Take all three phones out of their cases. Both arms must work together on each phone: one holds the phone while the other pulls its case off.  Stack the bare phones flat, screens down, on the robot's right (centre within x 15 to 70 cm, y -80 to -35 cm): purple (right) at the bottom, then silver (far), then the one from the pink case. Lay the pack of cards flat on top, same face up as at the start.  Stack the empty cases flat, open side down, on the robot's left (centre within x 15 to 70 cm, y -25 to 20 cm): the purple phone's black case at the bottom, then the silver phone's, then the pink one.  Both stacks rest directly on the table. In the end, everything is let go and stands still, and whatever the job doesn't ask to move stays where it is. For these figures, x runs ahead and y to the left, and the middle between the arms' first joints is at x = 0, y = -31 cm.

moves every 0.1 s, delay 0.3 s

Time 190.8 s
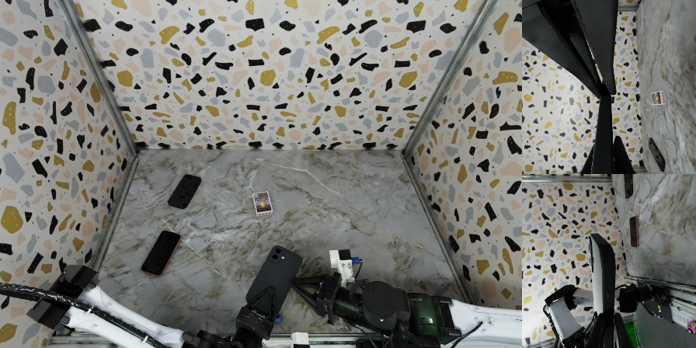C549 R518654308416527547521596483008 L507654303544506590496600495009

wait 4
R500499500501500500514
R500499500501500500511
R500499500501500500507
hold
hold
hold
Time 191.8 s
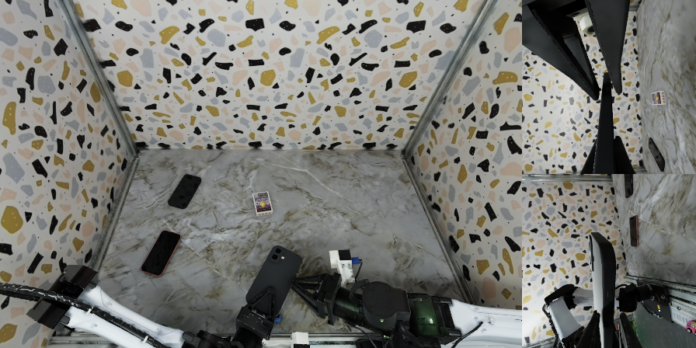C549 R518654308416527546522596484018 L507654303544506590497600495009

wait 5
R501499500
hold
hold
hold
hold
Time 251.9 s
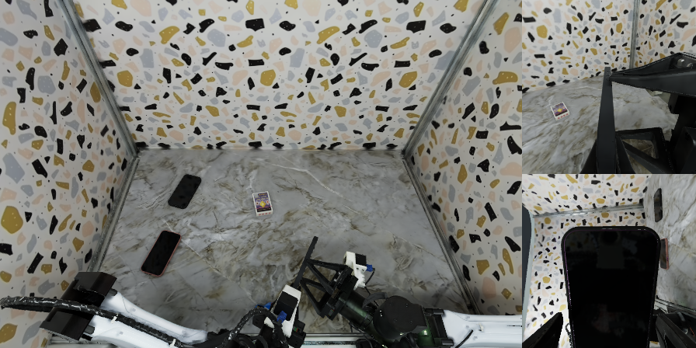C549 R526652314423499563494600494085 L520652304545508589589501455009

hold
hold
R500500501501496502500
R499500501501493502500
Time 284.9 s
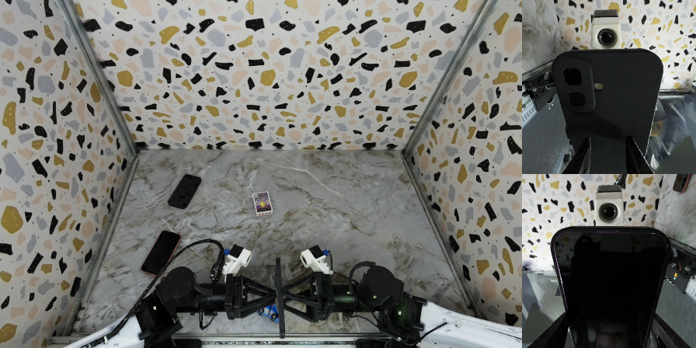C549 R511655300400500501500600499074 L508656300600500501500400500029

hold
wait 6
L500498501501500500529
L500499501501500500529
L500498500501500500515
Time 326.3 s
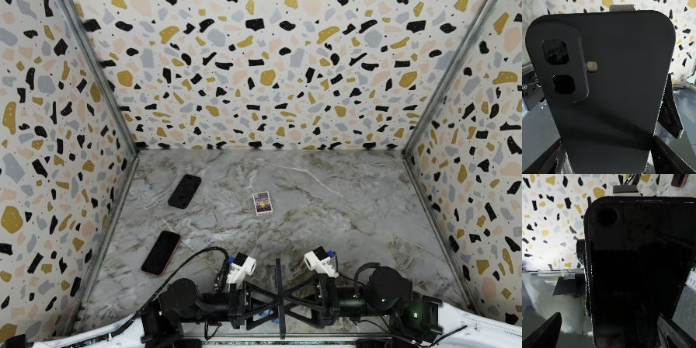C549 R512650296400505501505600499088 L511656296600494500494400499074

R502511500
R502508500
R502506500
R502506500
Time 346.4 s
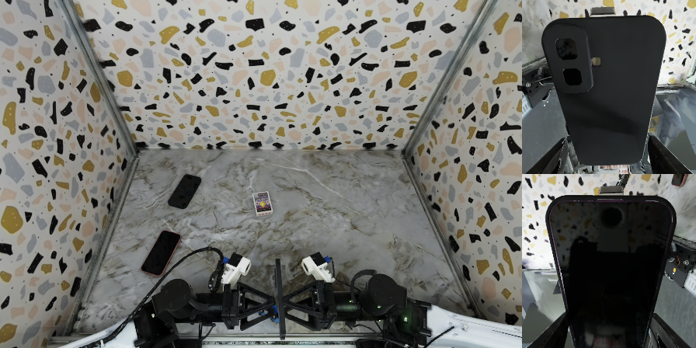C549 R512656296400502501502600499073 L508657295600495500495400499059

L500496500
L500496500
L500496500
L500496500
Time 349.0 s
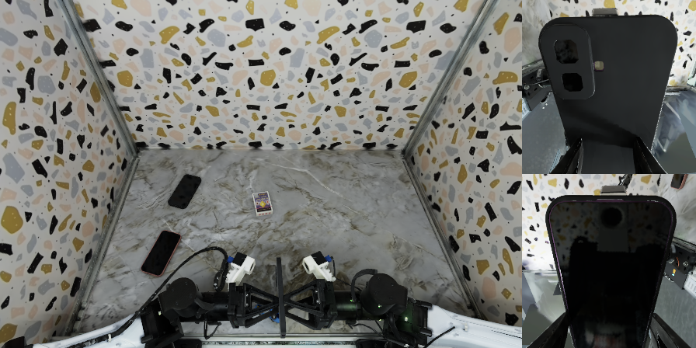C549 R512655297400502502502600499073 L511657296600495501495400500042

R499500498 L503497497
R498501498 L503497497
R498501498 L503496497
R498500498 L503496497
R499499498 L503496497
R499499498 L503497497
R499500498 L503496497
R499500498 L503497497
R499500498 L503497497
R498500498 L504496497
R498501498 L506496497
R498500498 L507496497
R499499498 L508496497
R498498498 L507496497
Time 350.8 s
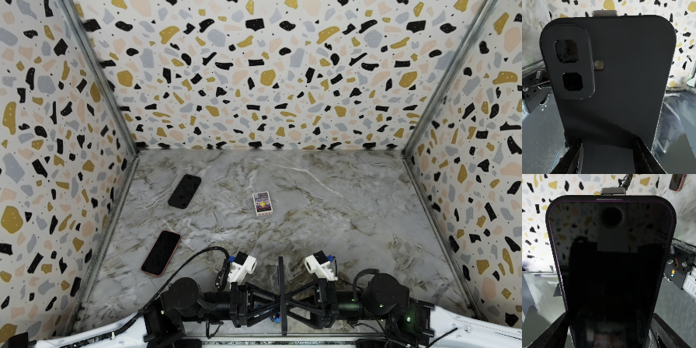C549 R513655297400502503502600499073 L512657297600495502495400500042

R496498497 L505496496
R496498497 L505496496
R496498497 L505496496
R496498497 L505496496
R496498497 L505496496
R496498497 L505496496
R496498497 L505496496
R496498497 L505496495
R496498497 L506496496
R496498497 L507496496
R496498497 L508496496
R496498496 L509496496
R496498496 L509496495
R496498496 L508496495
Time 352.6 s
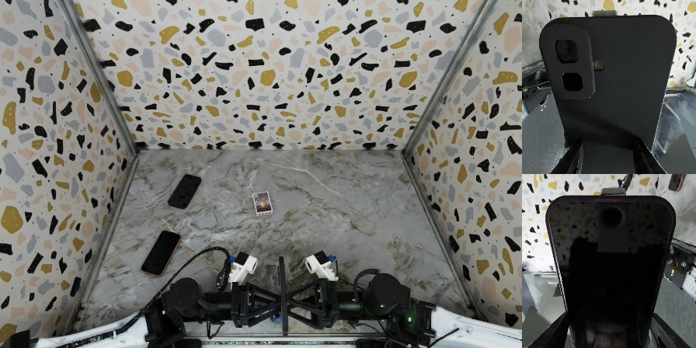C549 R514655297400502503502600498073 L512657297600494502494400500042

R495498496 L507496496
R495498496 L507496496
R495498496 L507496496
R495498496 L507496496
R495498496 L507496496
R495498496 L507496496
R495498496 L507496496
R495498496 L508496496
R495498496 L509496496
R495498496 L510496496
R495498496 L511496496
R495498496 L511496496
R495498496 L511496496
R495498496 L511496496
R495498496 L511496496
R495498496 L511496496
R495498496 L511496496
R495498496 L511496495
R495498496 L511496496
R495498496 L511496496
R495498496 L511496496
R495498496 L511496496
R495498496 L511496495
R495498496 L511496496
R495498496 L512496496
R495498496 L513495495
R495498496 L514495495
R495498496 L515495495
R495498496 L515495496
R495498496 L515495496
R495498496 L515496495
R495498496 L515495495
R494498496 L514495495
R494498496 L514495495
R494498496 L514495496
R494498496 L514495495
R494498496 L514496495
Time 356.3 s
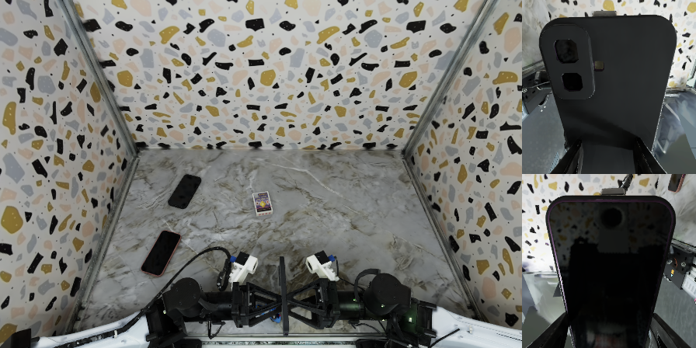C549 R514655297400502504502600498073 L512657297600494502494400500042

R494498496 L514495495
R494498496 L514496495
R494498496 L514495496
R494498497 L514496496
R494499496 L512496495
R494499496 L510496495
R494498496 L508496495
R494498496 L507496495
R494498496 L507496495
R494498496 L507496495
R494498496 L507496495
R494498496 L507496495
R494498496 L507496495
R494498496 L507496495
R494498496 L507496495
R494499496 L507496495
R494498496 L507496495
R494498496 L507496495
R494499496 L507496495
R494498496 L507496495
R494498496 L507496495
R494498496500498501507 L507496495
R494498496 L507496495
R494499496 L507496495
R494498496 L507496495
R494498496 L507496495
R494499496 L507496495
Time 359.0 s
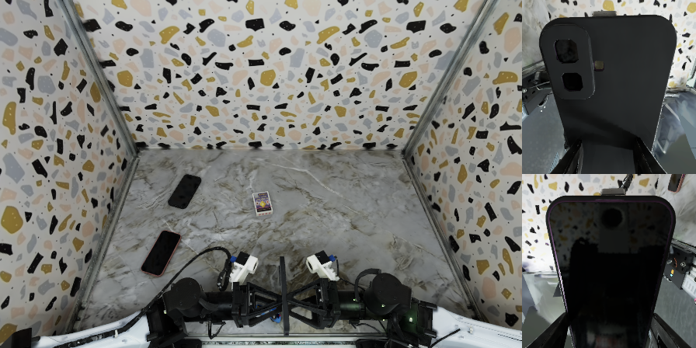C549 R514655298400502504502600498074 L513657297600494502494400500042

R494499496 L507496495
R494499496 L507496495
R494499496 L507496495
R494499496 L507496495
R494498496 L506496495
R494499496 L506496495
R494499496 L507496495
R494499496 L507496495
R494499496 L507496495
R494499496 L507496495
R494499496 L507496495
R494499496 L507496495
R494499496500498501509 L506496495
R494499496 L506496495
R494499496 L507497495
R494501495 L506498495
R495501495 L505499496
R495501495 L504499496
R495502496 L504500496
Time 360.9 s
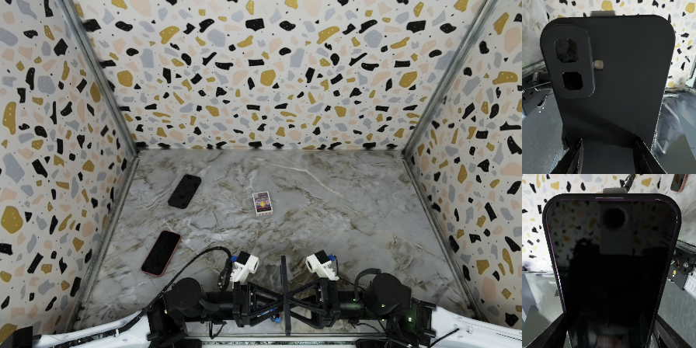C549 R514655298400501503501600499075 L513656297600493502493400500042

R495502496 L504500496
R496502496 L504500497
R496502496 L504500496
R496502496 L504500496
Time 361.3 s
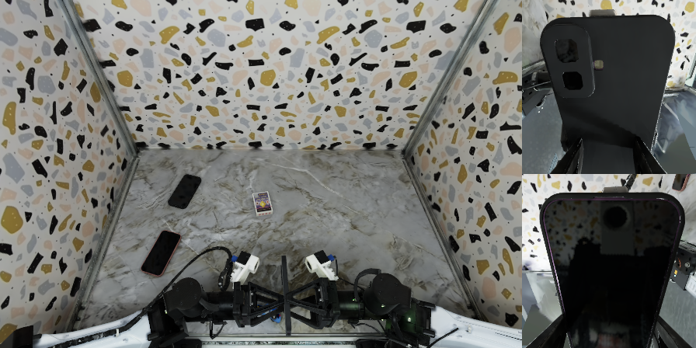C549 R513654297400500503500600499075 L513656297600493502493400500042

R496502496 L504500497
R497502496 L503500497
R497502496 L503500497
R497502496 L503499497
R497502496 L503500497
R497502496 L503499497
R497502496 L503499497
R497501496 L503499497
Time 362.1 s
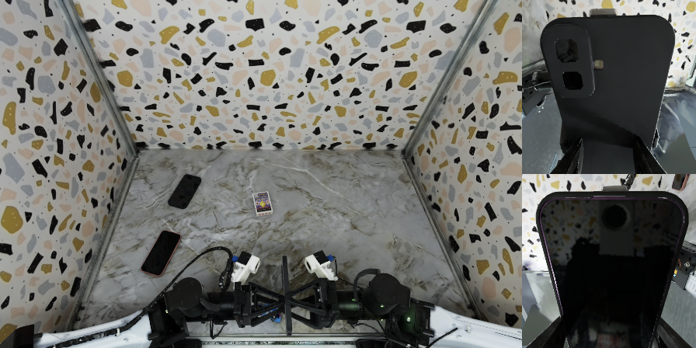C549 R513655297400501503501600498075 L514656297600494502494400500042

R497501496 L502499497
R497501497 L502499497
R497501497 L502499497
R497501497 L502499497
R498501497 L502499497
R498501497 L502499497
R498501496500498499490 L502499497
R498501497 L502499498
R498501497 L502499498
R498501498 L502499498
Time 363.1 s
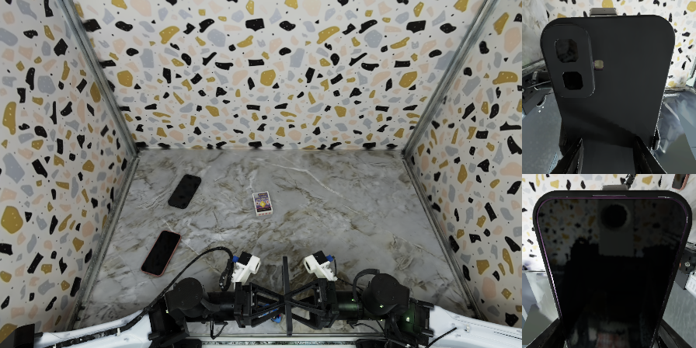C549 R513655297400501503501600498074 L514656297600494502494400500042

R498501498 L502499498
R498501498 L502499498
R498501498 L502499498
R498501498 L502499498
R498501498 L502499498
R498501498 L502499498
R498501498 L502499498
R498501498 L502499498
R498501498 L502499498
R498501498 L502499498
R498501498 L502499498
R498501498 L502499498
R498501498 L502499498
R498501498 L502499498
R498501498 L503499498
R498501498 L505499498
R498501498 L506499498
R498501498 L507499498
R498501498 L508499497
R497501498 L509499497
R497501498 L508498497
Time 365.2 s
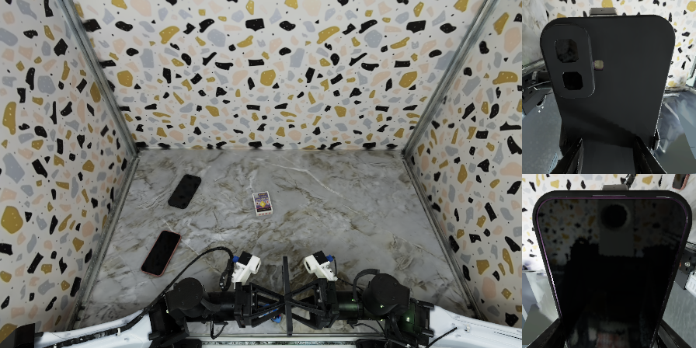C549 R513655297400501503501600498074 L514656297600494502494400500042

R496501498 L508498497
R496501498 L507499497
R496501498 L507499497
R496501498 L507498497
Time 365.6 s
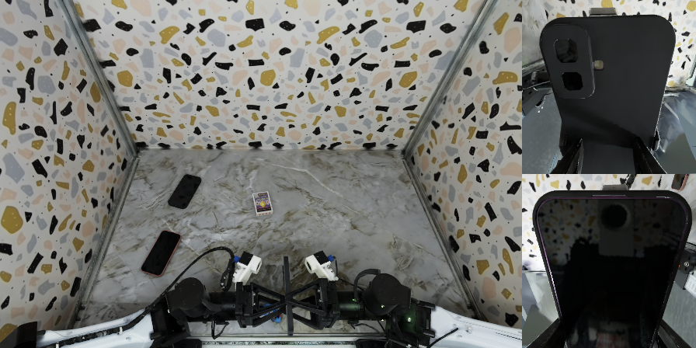C549 R513655297400501503501600498074 L514656297600493501493400500042

R496501498 L507499497
R496501498 L507499497
R496501498 L507498497
R496501498 L507498497
R496501498 L507498497
R496501498 L507499497
R496501498 L507499497
R496501498 L507499497
R496501498 L509498497
R496501498 L510498497
R496501497 L512498496
R496501497 L513498496
R496501497 L512498496
R495501497 L512498497
R495501497 L512498497
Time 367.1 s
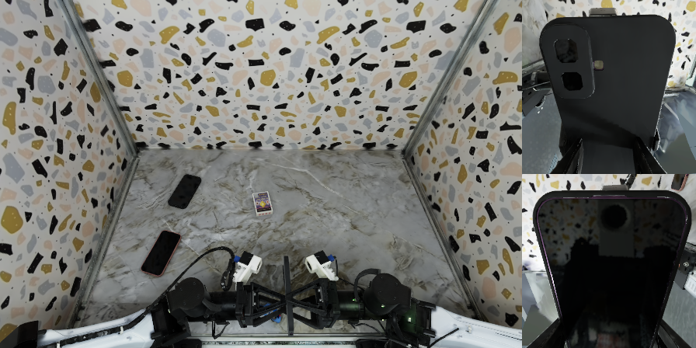C549 R513655297400501503501600498074 L515656297600493502493400500042

R495501498 L512498497
R495501498 L512498497
R495501498 L512498497
R495501497 L512498496
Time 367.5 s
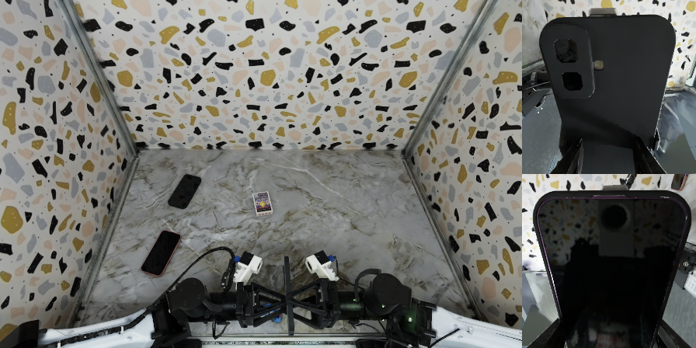C549 R514655297400501503501600498074 L515656297600493502493400500042

R495501497 L512498496
R495501497 L511498496
R495501497 L511498496
R495501497 L511498496
R494501497 L511498497
R494501497 L511498496
R494501497 L508498496
R494501497 L506499496
R494501497 L503499496
R494501497 L500499496
R494501497 L498499496
R495501497 L495499497
R496501497 L494500497
R497501497 L492500497
R498501498 L491500497
L491503498
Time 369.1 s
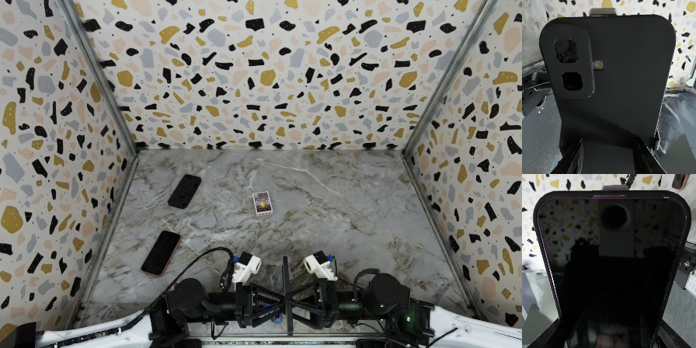C549 R513655297400501502501600499074 L514656297600494502494400500042

L493503499
R501499500 L496506498
R501498500 L498509499499501503500
R501498500 L499510500499500503500
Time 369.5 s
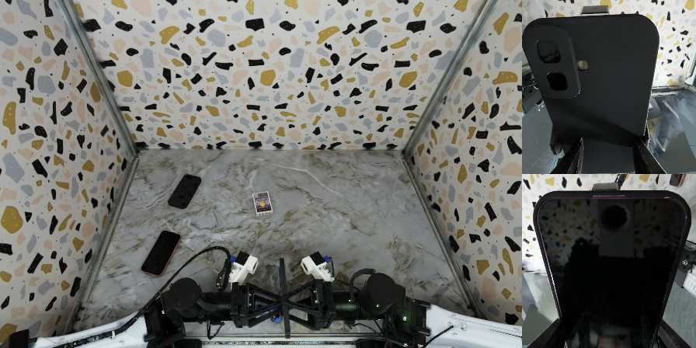C549 R512656297400503501503600498074 L512654296600493501493400499042

R501498500 L499509500499500503500
R501497500 L499509501499500503500
R501498500 L499508501499500503500
L499507500
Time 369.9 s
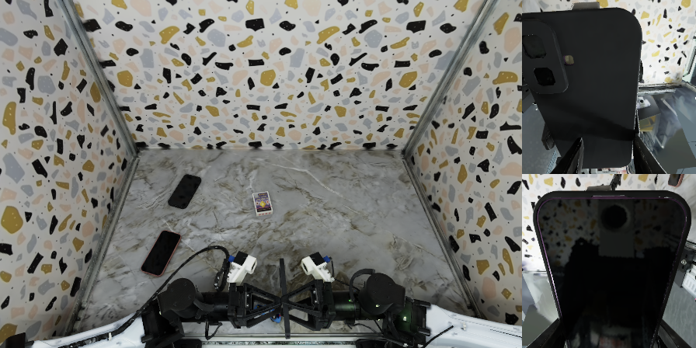C549 R512656297400503501503600498074 L511654295600492500492400499042

L499505500
L499504500
L500504500
L500503500
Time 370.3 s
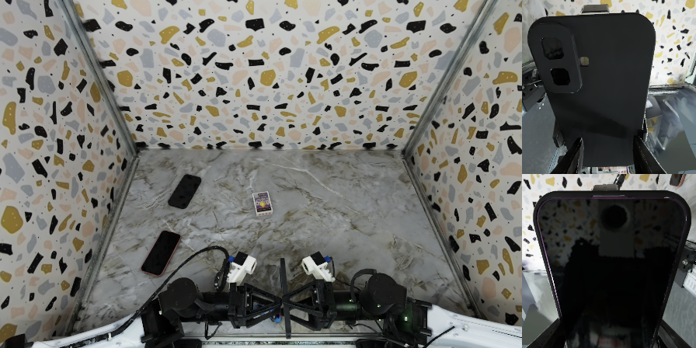C549 R512656297400502501502600498074 L511655296600494500494400499042

L500503500
L500503500
L500503500
L500503500
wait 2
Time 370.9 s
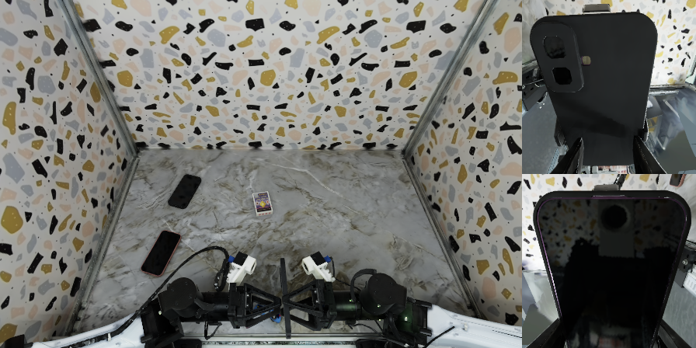C549 R512656297400502501502600498074 L511655296600494500494400500042

hold
hold
L500499504501500500540
L501499507500500500540
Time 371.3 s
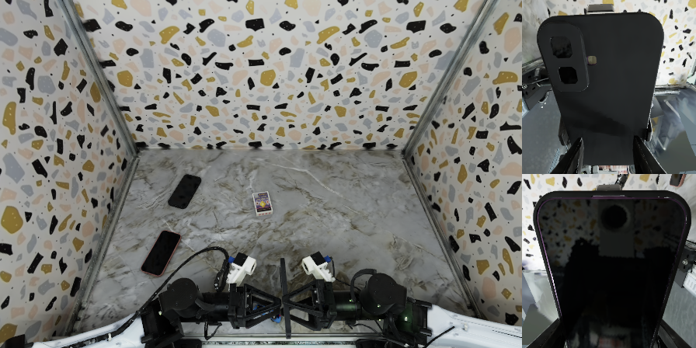C549 R512656297400502501502600498074 L511656296600495500495400500042

L501499509500500500525
L502497508501501499505
L501493505501501497500
L501490505502501496500
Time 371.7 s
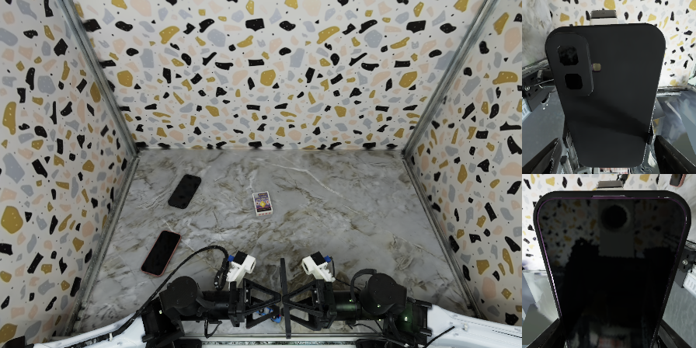C549 R512656296400502501502600498074 L511657297600496501496400500082

L501489505502502496500
L501490506501501497500
L501490503501501497500
L501488500502502496500
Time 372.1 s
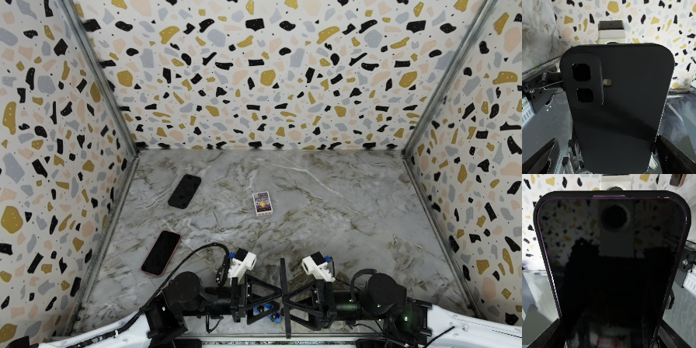C549 R512656296400502501502600498074 L511658300600497501497400500085

L501487499502501496500
L501488500501501497500
L501489500501501497500
L501489500501501497500
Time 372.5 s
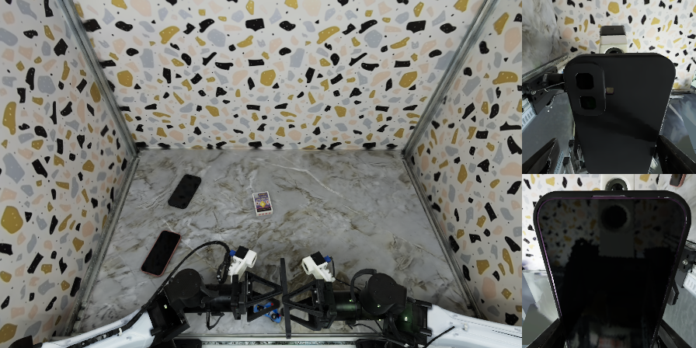C549 R512656296400502501502600498074 L512658301600497501497400500085

L501489500501500497500
L500490501
L500491501
L500492501
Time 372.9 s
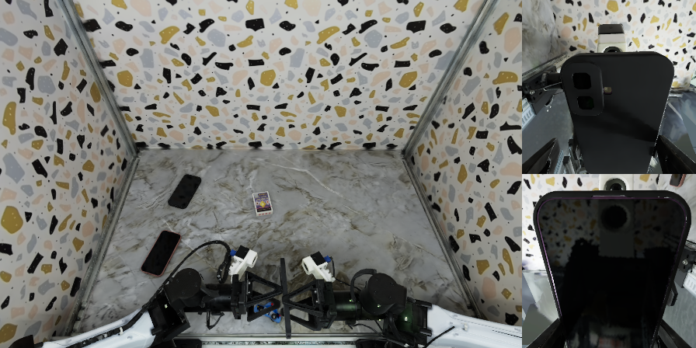C549 R512656296400502501502600498074 L512658301600497500497400500085

L500495500
L500498500
hold
hold
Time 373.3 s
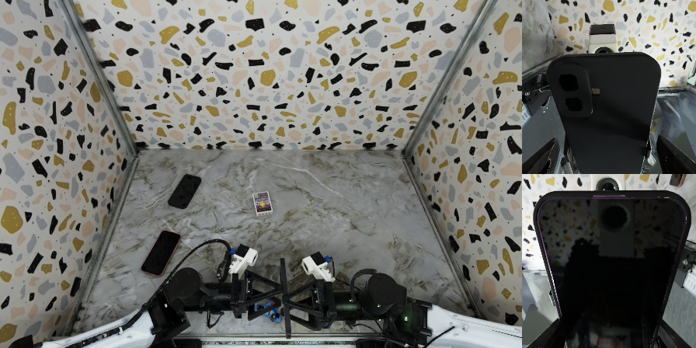C549 R512656296400502501502600498074 L512656301600495500495400499085

L501501500
L502501500
L502501500
L503501501
L503500501
L502500500
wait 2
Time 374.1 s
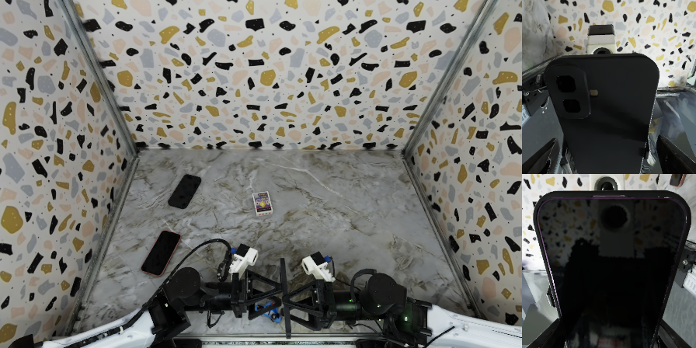C549 R512656296400502501502600498074 L512656301600495500495400500085

hold
L500499500501500500474
L500499500501500500474
L500500500500500500486
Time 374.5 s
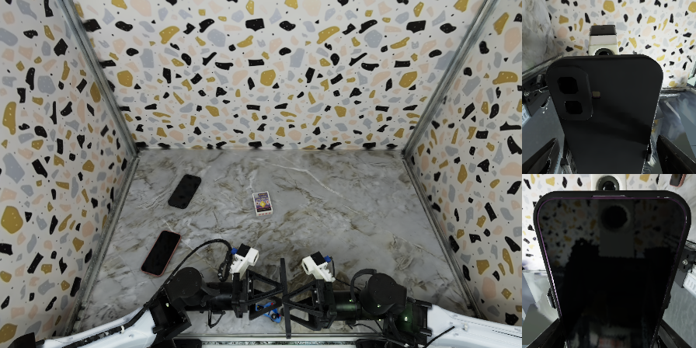C549 R512656296400502501502600498074 L512656301600495500495400500085

hold
hold
hold
hold
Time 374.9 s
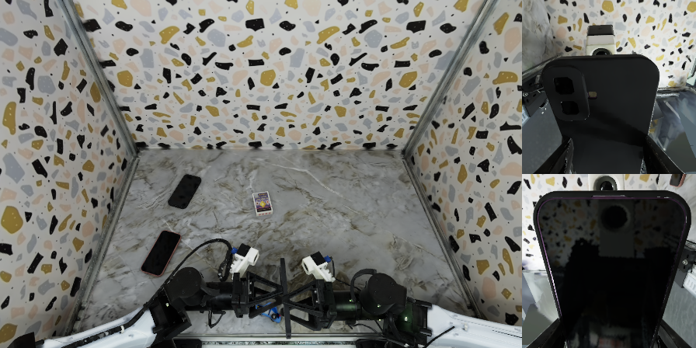C549 R512656296400502501502600498074 L512656301600494500494400499060

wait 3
L499501500
L497501500
L496502500
L495504500
L496505500
L497507500
L499510499498501503500
L499511500498501503500
L499510500498501503500
L499510500498501503500
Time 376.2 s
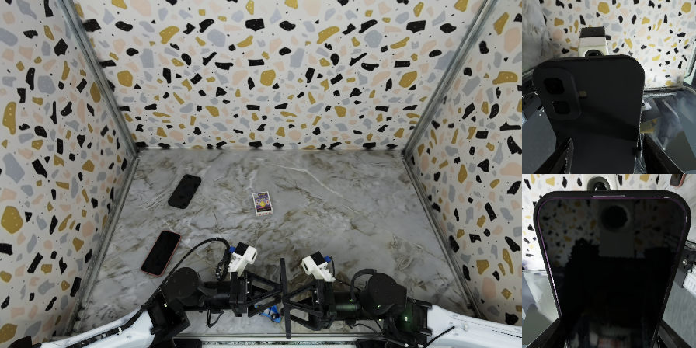C549 R512656296400502501502600498074 L512654301600492501492400498060

L499510499498501503500
L500510499498500503500
L500509500
L500506500
L500503500
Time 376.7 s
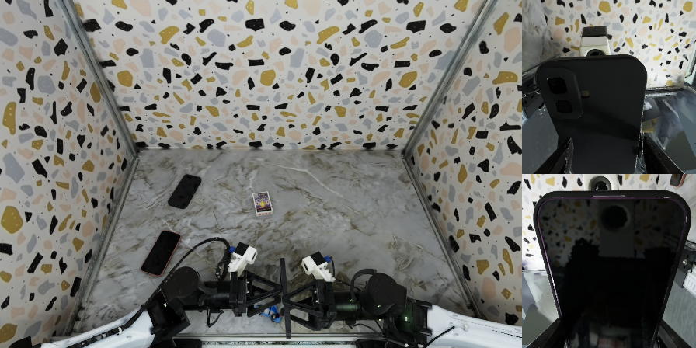C549 R512656296400502501502600498074 L511655301600493500493400499060

hold
hold
hold
hold
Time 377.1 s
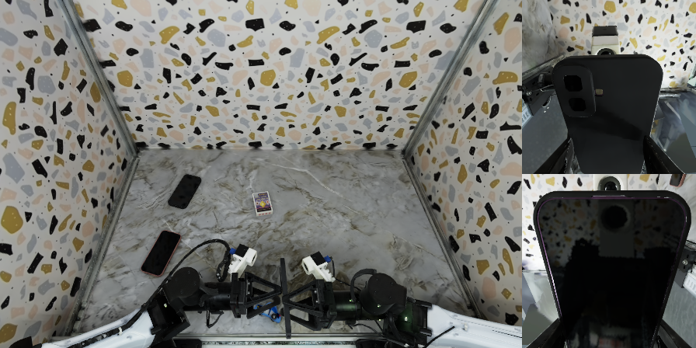C549 R512656296400502501502600498074 L511657301600496500496400500060

L500499500500500498527
L501499500500500496527
L501498500501500496515
L500492500502500495500
L500491500501500496500
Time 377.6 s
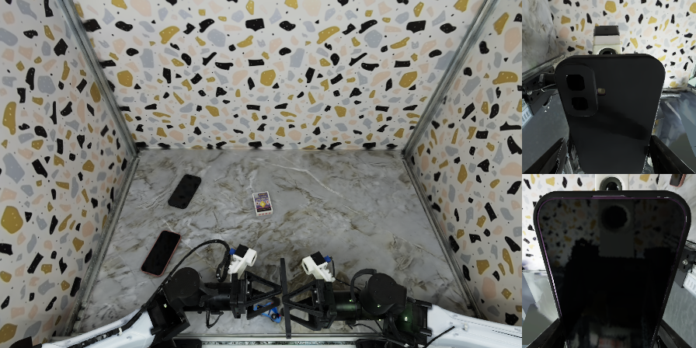C549 R512656296400502501502600498074 L511657301600496500496400500079

L500492500501500496500
L500494500501500497500
L501496500
L501498500
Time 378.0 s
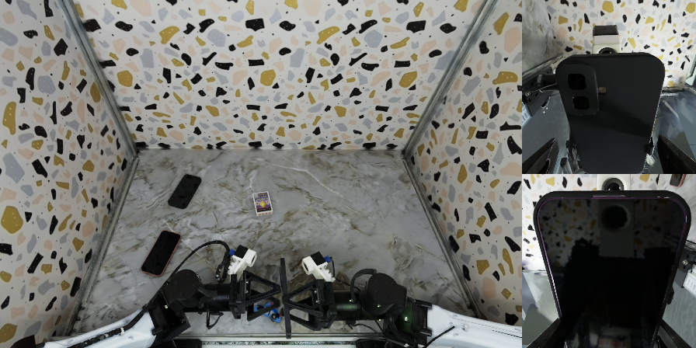C549 R512656296400502501502600498074 L511657301600493500493400500087

hold
hold
hold
hold
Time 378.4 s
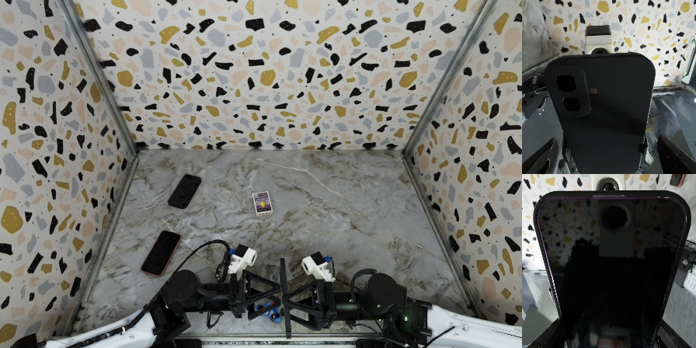C549 R512656296400502501502600498074 L511656301600491500491400499087

hold
L500502500
L500503500
L500503500
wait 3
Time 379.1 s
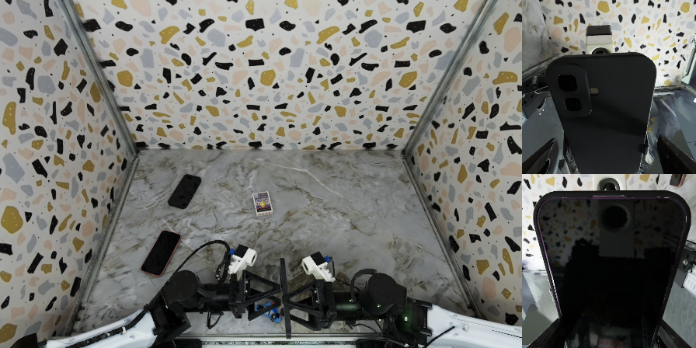C549 R512656296400502501502600498074 L511656301600491500491400499087

hold
L501499500
L502500500
L503500500
L504499501
L503497501
L503496501
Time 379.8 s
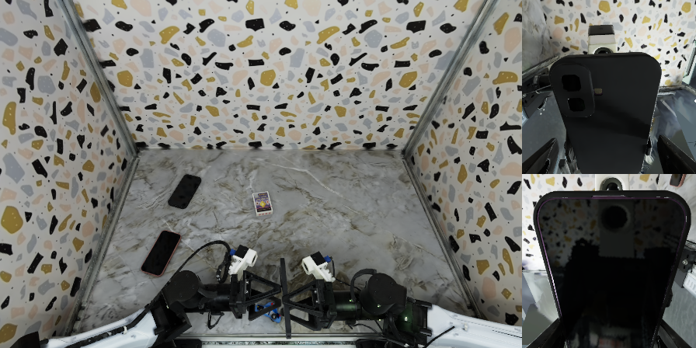C549 R512656296400502501502600498074 L512657301600491500491400499087

L502494500
L502494500
L501494501
L501494501
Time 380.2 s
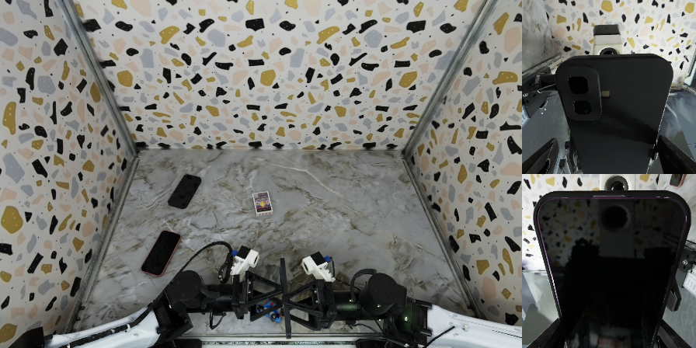C549 R512656296400502501502600498074 L513658301600492500492400500087

L500494501
L500494501
L500494501
L500495501
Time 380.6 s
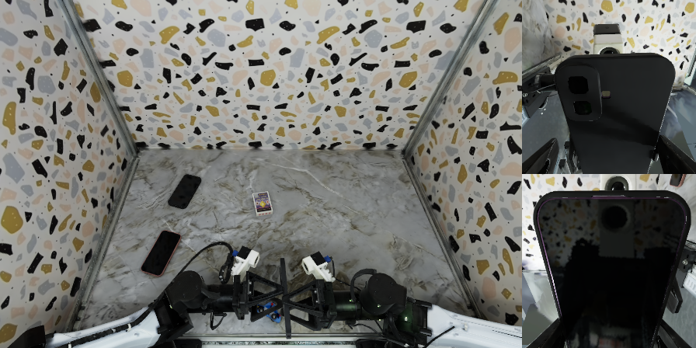C549 R512656296400502501502600498074 L513658301600492500492400500087

L500495501
L501495500
L501495500
L501495500
L500496501
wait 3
L500500499500501500473
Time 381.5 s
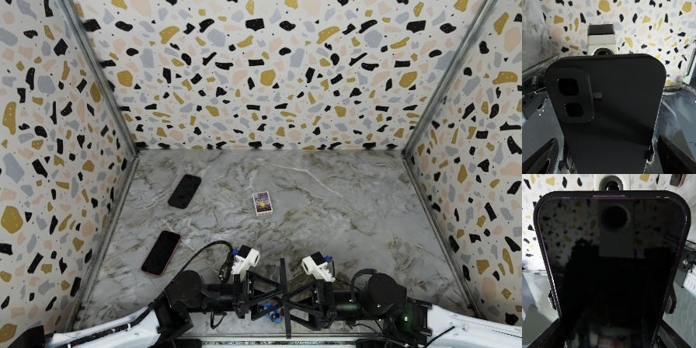C549 R512656296400502501502600498074 L513657301600491500491400499087

L500500499500500500473
L500500499500500500485
R499505500
R499504500
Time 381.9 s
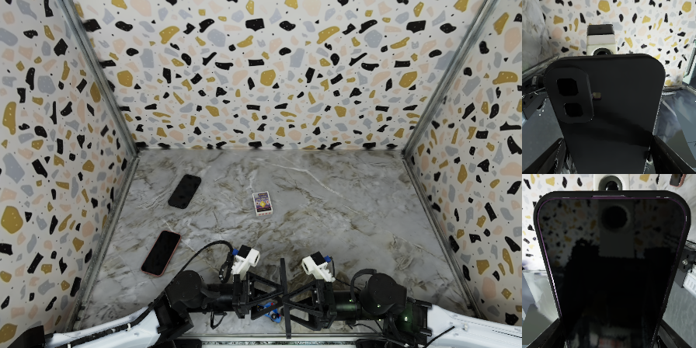C549 R512655296400502501501600498074 L513657301600491500491400499068

R499504500
R499504500
R499504500
R500503500
R500503500
R500503500
R500503500
R500503500
R500503500
R500503500
R500502500
R500502500
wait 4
L499499500
L498499500
L497499500
L496499500
L495499499
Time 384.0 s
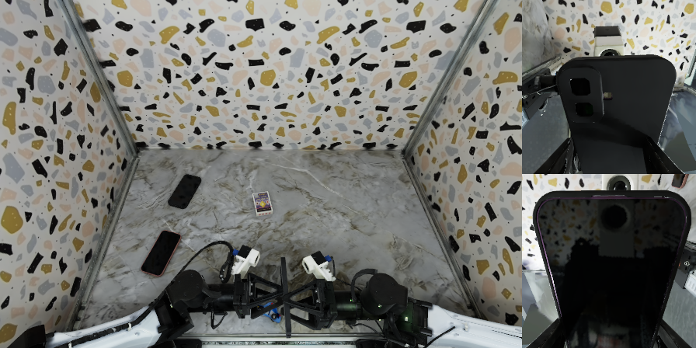C549 R512655297400502502502600498074 L513657301600492501492400500060

R500496500 L495501499
R500492500502500504490 L497504499
R500487500503500506490 L498507500
R500487500503500506490 L499508500498502503500
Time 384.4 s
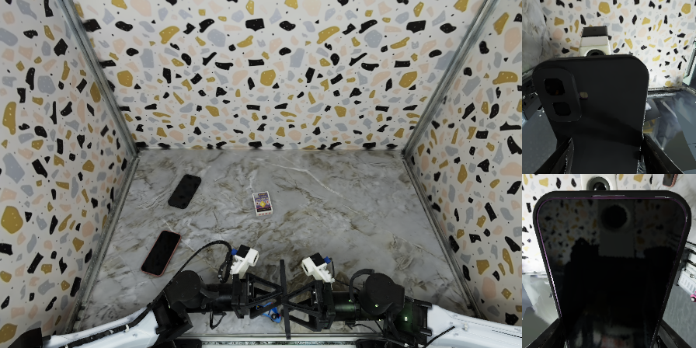C549 R512658297400507501506600496074 L512656301600491501491400499060

R500487500503500506490 L499509500498502503500
R500489500502500505490 L499508499498502502500
R500492500502500504490 L500508498498501502500
R500496500 L500507499498501502500
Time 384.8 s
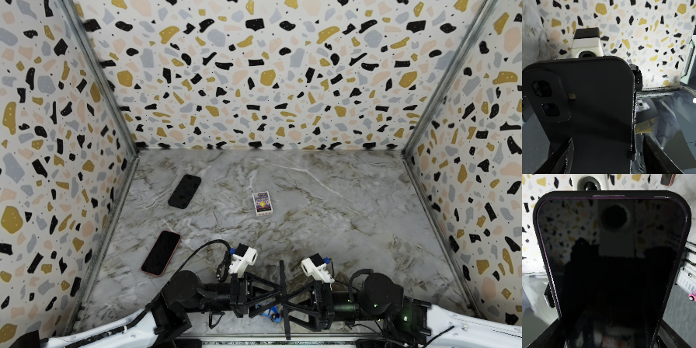C549 R512658297400506501506600497074 L512655301599490501490401498060

L500507499498501502500
L500507499498500502500
R501503500 L500506500
R501504500 L500506501
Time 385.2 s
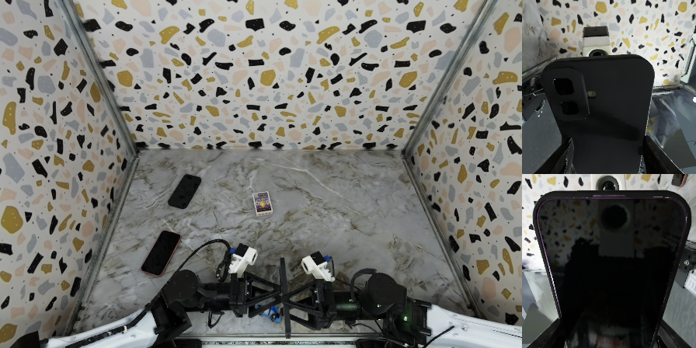C549 R512655297400501501501600499074 L512655301599490500490401498060

R501504500 L500504501
R501504500
R500504500
R500504500
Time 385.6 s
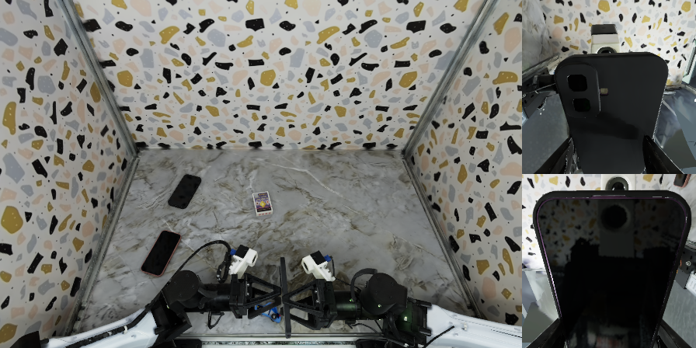C549 R512655296400501501501600499074 L512657301600491500491400499060

R500505500
R500504501
R500503501
hold
